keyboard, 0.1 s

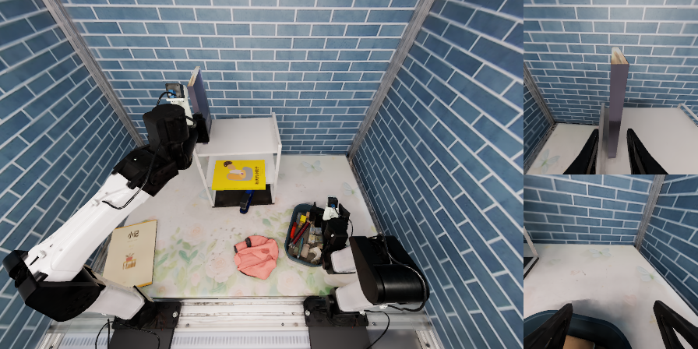R 274 687 408, 19 19 96, 98 -13 -17, 93. L -193 322 484, -6 12 99, 100 -1 6, 33. Camera 802, 1 77 64, 100 -1 0

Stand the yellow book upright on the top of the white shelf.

L> d5 f9 s9 i1 l4
